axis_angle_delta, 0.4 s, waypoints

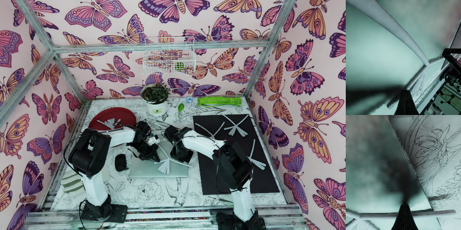R 268 -30 27, 0 0 -100, -37 -93 0, 0. L 258 93 30, -22 -63 -74, -3 -76 65, 0. Camera -102 -29 881, 62 6 -78, 8 -100 -2

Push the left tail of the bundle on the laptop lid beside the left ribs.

right position: -4.4 2.9 -0.2; rotation: 0.09 0.52 -0.85 0.7
left position: -0.4 0.6 -1.2; rotation: 0.97 0.22 -0.03 3.1
